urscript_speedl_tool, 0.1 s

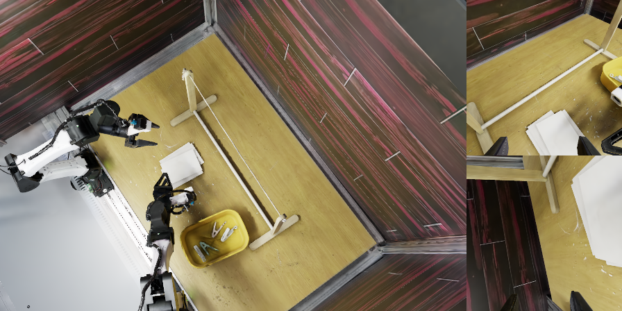R -241 1539 273, 1 34 94, 0 94 -34, 40. L -261 1385 396, 89 45 -7, -8 1 -100, 54. Camera 1675, 0 97 23, 100 0 0

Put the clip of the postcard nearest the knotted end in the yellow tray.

halt
